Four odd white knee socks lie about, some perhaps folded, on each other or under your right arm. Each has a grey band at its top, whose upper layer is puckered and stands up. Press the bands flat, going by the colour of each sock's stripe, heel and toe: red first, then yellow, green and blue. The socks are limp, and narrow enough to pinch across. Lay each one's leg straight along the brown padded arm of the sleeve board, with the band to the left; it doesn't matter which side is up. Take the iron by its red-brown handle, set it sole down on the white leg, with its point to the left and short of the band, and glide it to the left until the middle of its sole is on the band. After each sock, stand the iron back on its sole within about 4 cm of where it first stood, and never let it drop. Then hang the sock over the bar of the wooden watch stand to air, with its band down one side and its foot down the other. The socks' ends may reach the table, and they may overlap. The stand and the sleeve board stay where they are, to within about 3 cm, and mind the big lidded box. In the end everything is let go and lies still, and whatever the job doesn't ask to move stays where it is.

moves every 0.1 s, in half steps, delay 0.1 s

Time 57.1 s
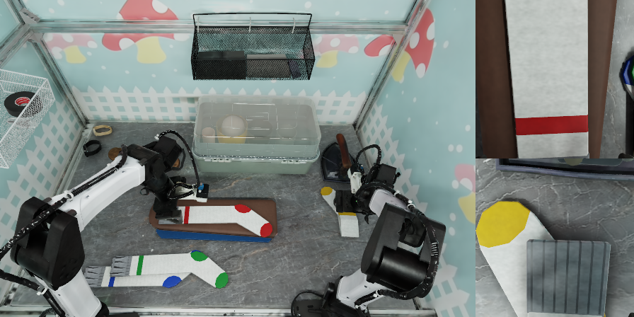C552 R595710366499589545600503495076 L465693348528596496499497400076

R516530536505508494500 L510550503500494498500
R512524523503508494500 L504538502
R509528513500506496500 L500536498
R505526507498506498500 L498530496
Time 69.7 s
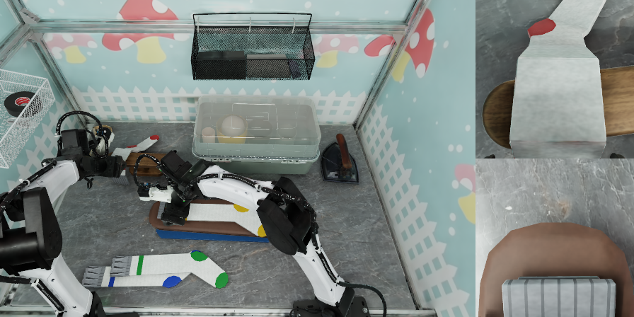C552 R452699351453588502506501600084 L401694393512577562599498484067

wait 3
R524480499500506500500 L500486484500498500505
R546460499500512500500 L501472468500496500505
R575430498500520500500 L504446442504494500510
R595404498500526500500 L504414426508492501508
R595396510504530502500 L501404430510490501508
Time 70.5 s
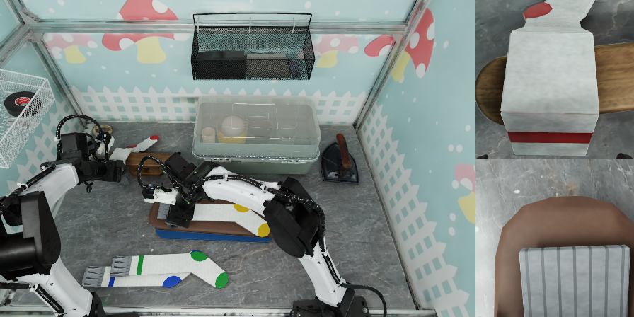C552 R459695348456590503511503599084 L402691386511578561599498485079

R593406516506530505500 L500416440508490499500
R593432514504530502500 L500456460502492498500
R595454510500530498500 L501486472496494496500
R597466512500530498500 L500498482496494496500
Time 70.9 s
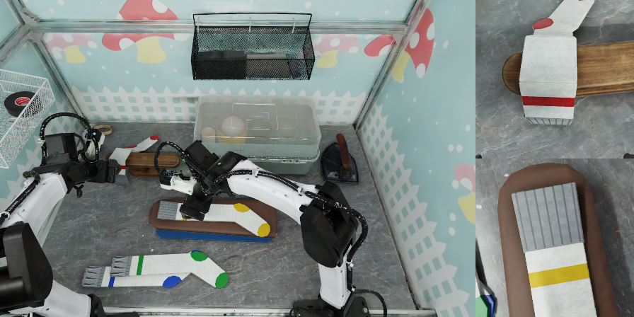C552 R471684350455589510524501597084 L402681381509575566599500487083

R597468514500532500500 L499494488498494498500
R599472516502532500500 L499490490
R597476518502532500500 L499486494
R597480518504532500500 L501486494
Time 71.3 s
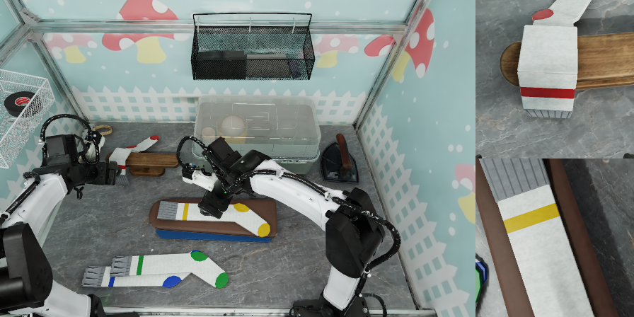C552 R485681351459590516538502592084 L402682379508576564599500488083

R597484516504532500500 L500486496
R597484516504532500500 L500492498
R595482518504532500500
R595484518504532500496
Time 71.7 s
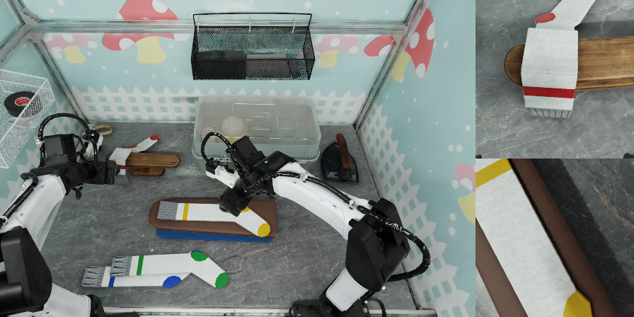C552 R500680354463590522553501585084 L401680379507575565599499489083

R597486514502532500500
R599490512502532500500
R597490512502532500500
R597490510502530500500
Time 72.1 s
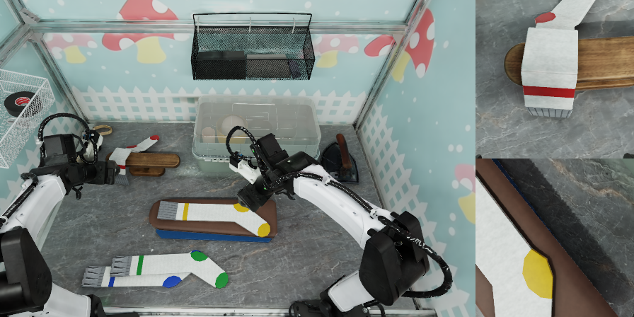C552 R515680356468591527566501575081 L401680379507576565599499490083

R595490510502530498500
R595490510502530498500
R594492508502528498500
R596492506502528498500
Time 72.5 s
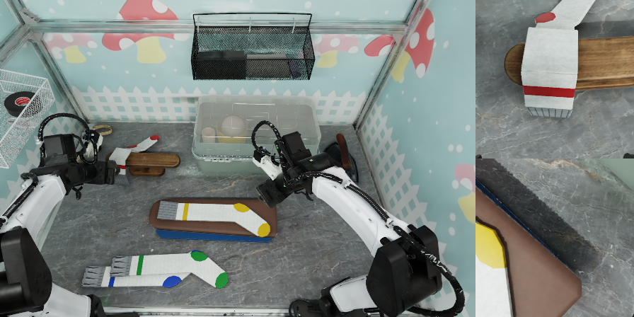C552 R529679359473591532578501563081 L401680379507576565599499490083

R596492506500528498500
R594492506500528498495
R592494506502526498495
R590494503502524498500
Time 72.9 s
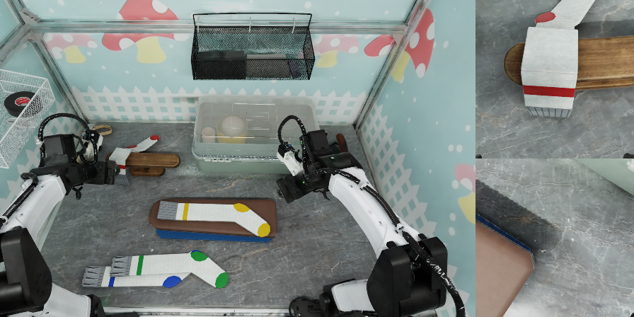C552 R545679361480592535588501547077 L401680379507576565599499490083

R590492501502522498500
R590492503502522498500
R588492503502522498500
R586490507502522500500
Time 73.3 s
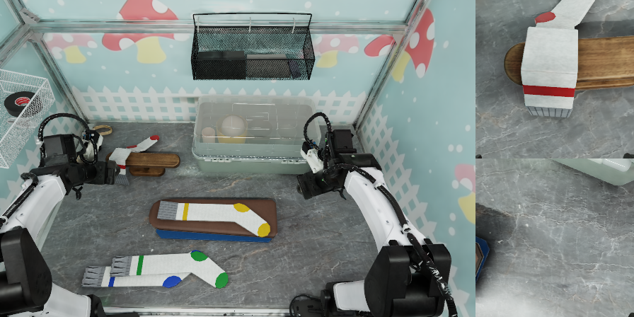C552 R560680363487592536595501532076 L401680379507576565599499490083

R583490511502522500500
R583488517502522500500
R582488525502520500500
R581486533502520500500
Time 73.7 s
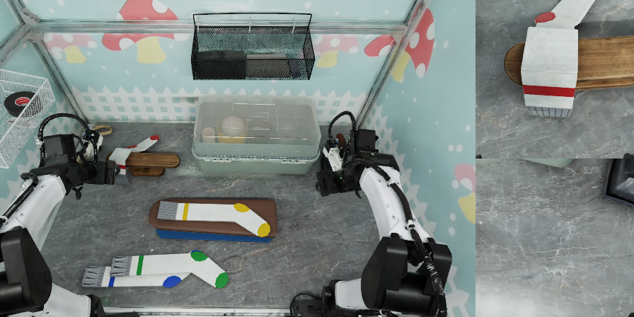C552 R574680364494593536599500516076 L401680379507576565599499490083

R580486539502520500500
R575486548502518500495
R573486554502518500495
R564488563500518500500
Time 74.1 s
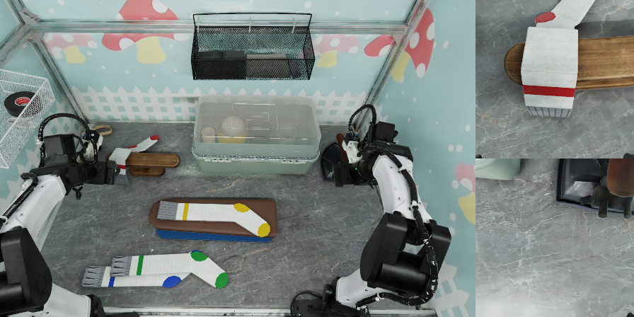C552 R588680372499594535600501503072 L401680379507576565599499490083

R559490569500518498500
R547490573498516498500
R540490577498514498500
R534490578498512500500
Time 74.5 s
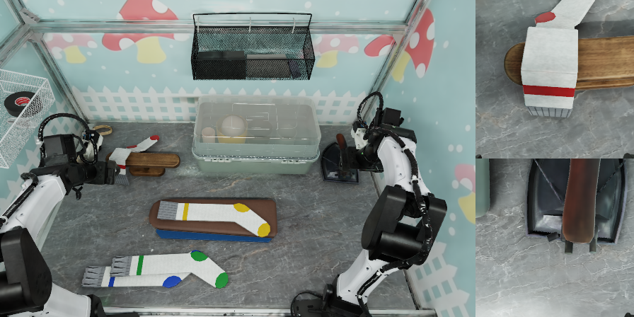C552 R595680383501594534600501497072 L401680379507576565599499490083

R524492577496510500500
R517494550496508500500
R510496541496506500500
R506496535494504499500
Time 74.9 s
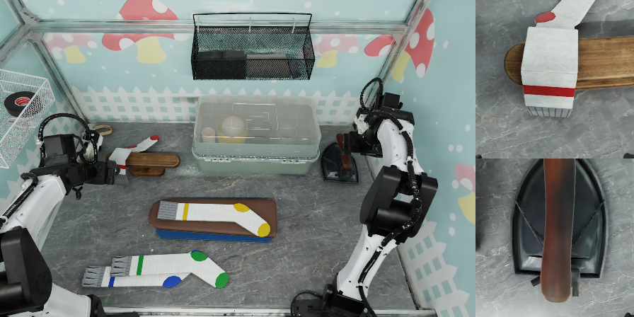C552 R599680395502594533600501492072 L401680379507576565599499490083

R508494543
R507498533
R504502523
R506500519496504500500
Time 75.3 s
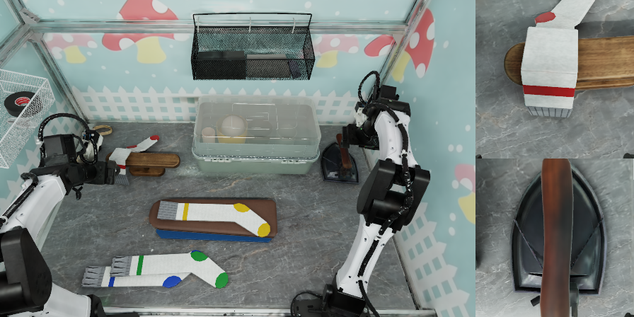C552 R600679402503595532600500491072 L401680379507576565599499490083

R508496521
R506498519
R504500517
R504500517
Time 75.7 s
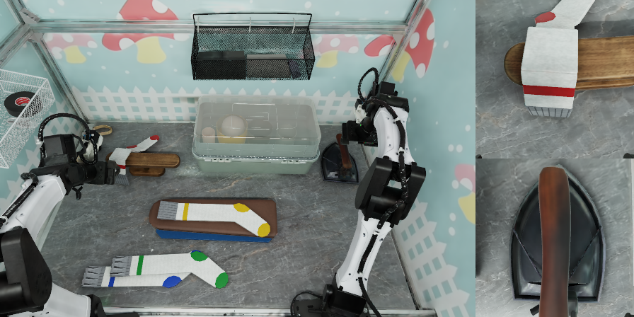C552 R600679405503595532599500490072 L401680379507576565599499490083

R503498512
R503498508498502500500
R503498508
R503498508
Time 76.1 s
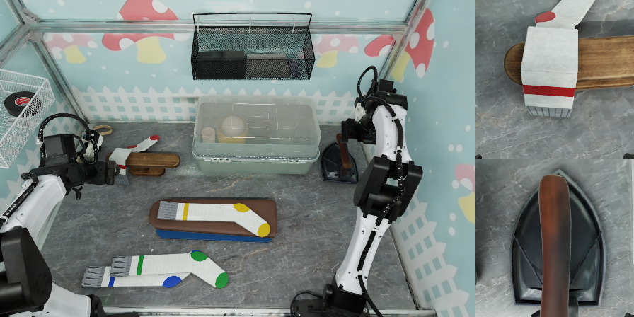C552 R601679407503595531599500489072 L401680379507576565599499490083

R504500504
hold
hold
R504500502
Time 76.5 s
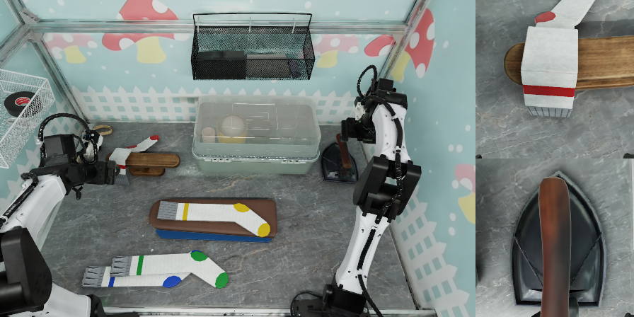C552 R601679408503595530599501489072 L401680379507576565599499490083

R504500502
R504500502
hold
hold
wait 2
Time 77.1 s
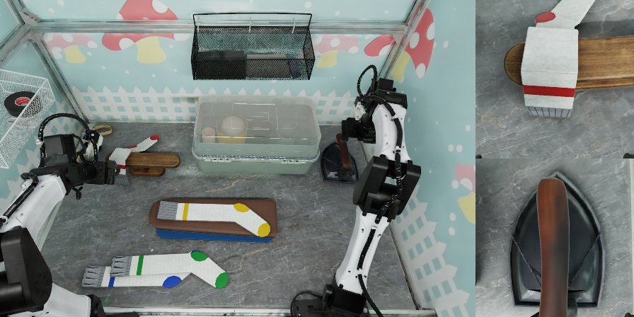C552 R601679408503595530599500489072 L401680379507576565599499490083

R502522504506498499495
R501546508512496499495
R499568508520496498492
R500554516530494497495
R503524532539494494500
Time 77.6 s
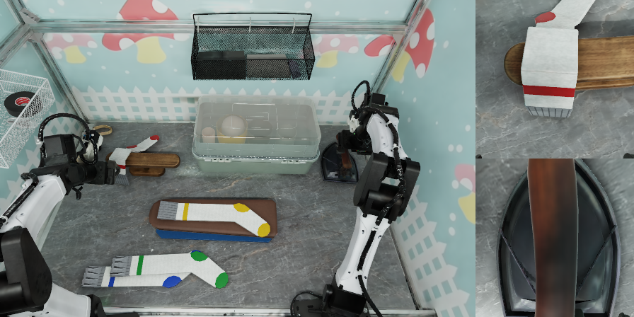C552 R600695405502597526599501489064 L401680379507576565599499490083

R507504545543492494500
R506496543537494496500
R503496530528494497500
R501482524523494496500
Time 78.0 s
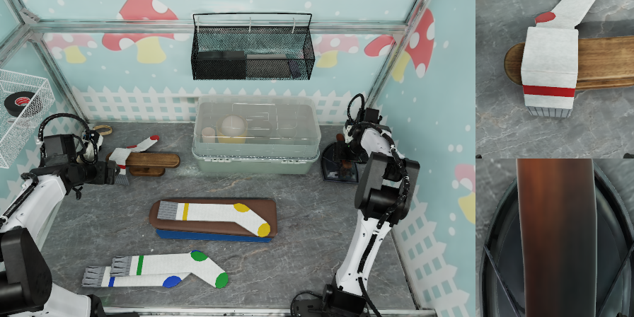C552 R600704407503594535599500490062 L401680379507576565599499490083

R500474518518494498500
R499468514514494499500
R497470508512494499500
R496472504510494501460
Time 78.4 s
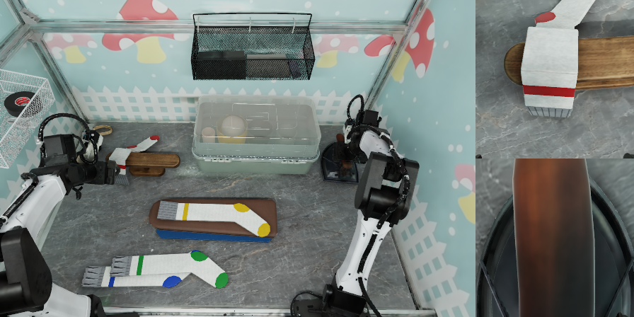C552 R601705409504592539599500490062 L401680379507576565599499490083

R496472504510494499460
R496474502508496501460
R502476500506498499474
R502476500504498498474
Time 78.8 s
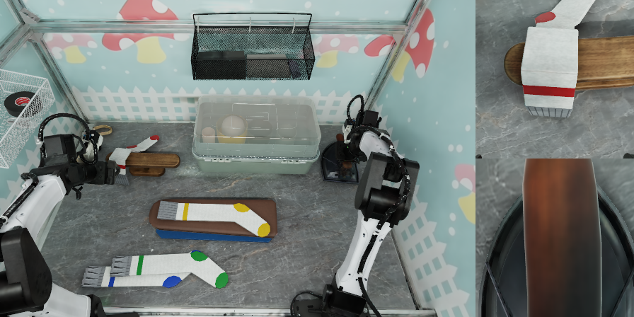C552 R600705409503591541600501491027 L401680379507576565599499490083

R500478500504498498474
R500478500
R502478500
R505464509508498497490
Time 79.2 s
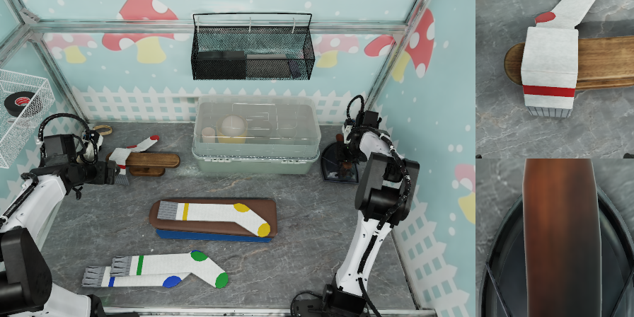C552 R600705409503591541600501492027 L401680379507576565599499490083

R506452519515500496490
R507438527521500494490
R510422537527500495490
R513404544529500493490
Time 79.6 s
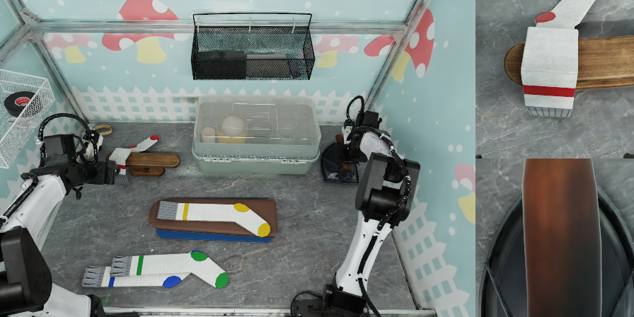C552 R600705408502591540600501493027 L401680379507576565599499490083

R517388550533502493490
R520364536531502493490
R520364538531502493490
R523342531529504495490
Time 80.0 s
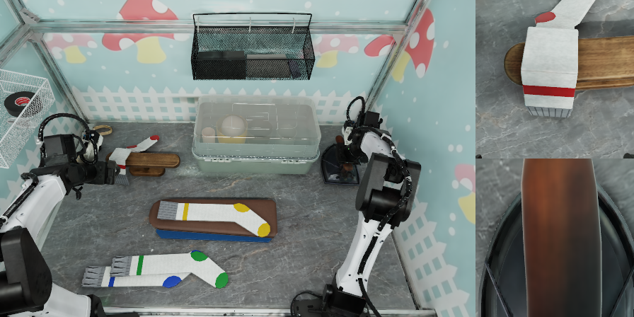C552 R600704405501593537600501494027 L401680379507576565599499490083

R523346545535504492490
R524350557541504490490
R523356571548502487490
R522358581552502487490
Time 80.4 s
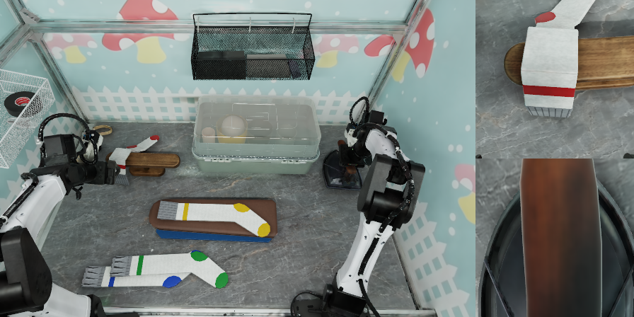C552 R600702400499595530600503493027 L401680379507576565599499490083

R523358585552502485490
R523358585552502485490
R523362583552502487490
R522376579548502487490
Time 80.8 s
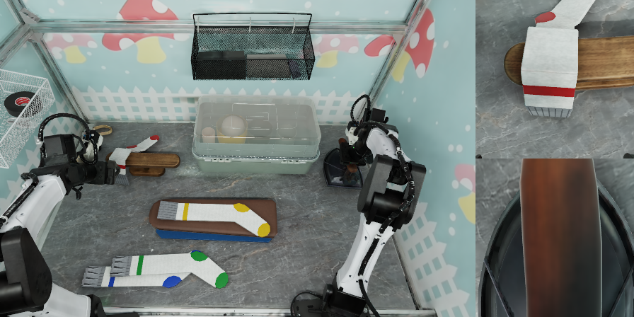C552 R600699401500595532600503493027 L401680379507576565599499490083

R518380538535504492490
R515392496519504496490
R512418467506506501490
R509444451496506504490
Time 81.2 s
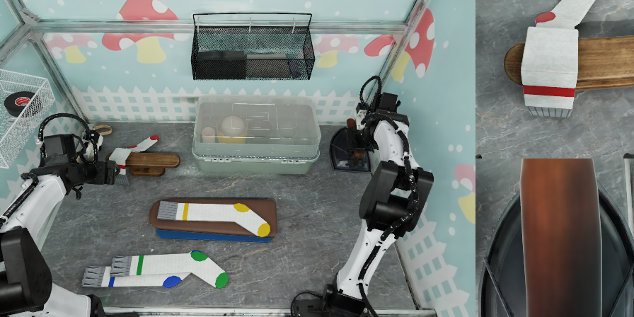C552 R602678403504589546600500492027 L401680379507576565599499490083

R509478469494504501490
R509502495
R508514517
R509516527
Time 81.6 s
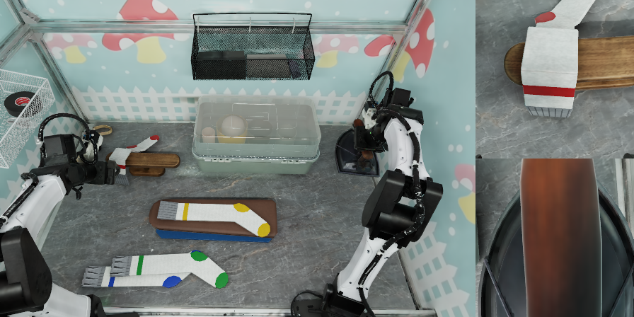C552 R602673396503591541599501490027 L401680379507576565599499490083

R511512533508500497490
R511512533508500497490
R511512533508500497490
R511512531508500497490
R509514529506500499490
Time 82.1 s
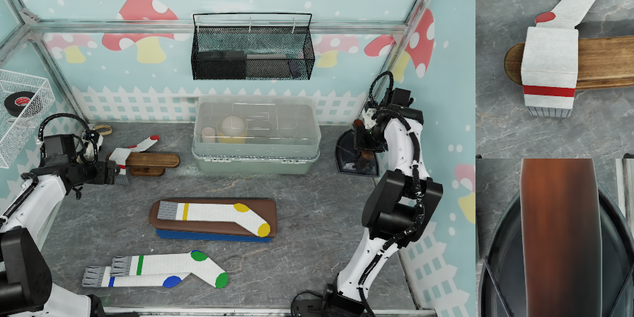C552 R602673396504591542599501490027 L401680379507576565599499490083

R508516523
R504518515
R501516508
R500508502
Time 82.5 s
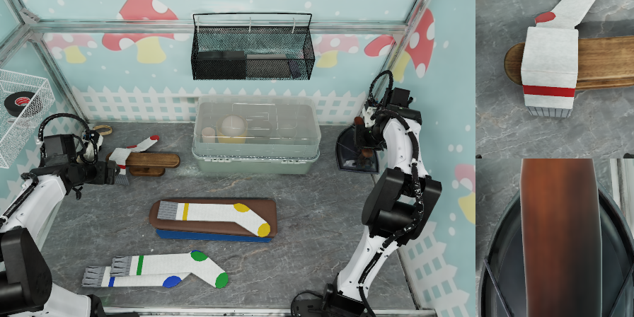C552 R603675399504590544599500490027 L401680379507576565599499490083

hold
R498496498
R498496498
R493496473500492500490
R490496447500486500490
R484496420500480500490
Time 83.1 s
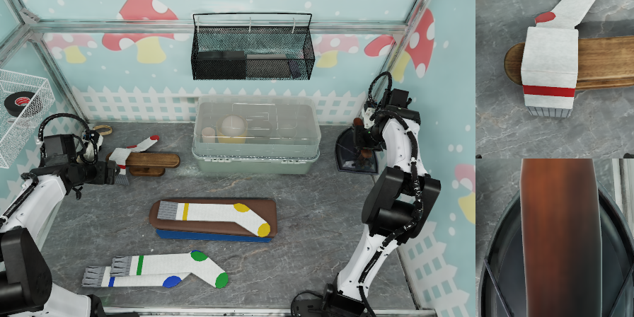C552 R603676399504590543600501490027 L401680379507576565599499490083

R481492393500476500490
R479482379500472500490
R478474383502470498490
R467476390504466500490
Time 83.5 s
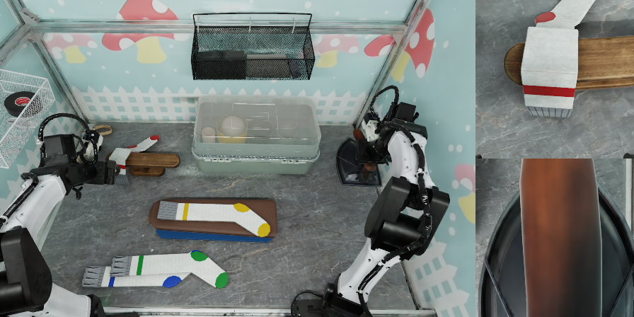C552 R603677387500590543600501498027 L401680379507576565599499490083

R457488391502462502490
R439502391497458506490
R425514392493454509490
R408520400491450511490
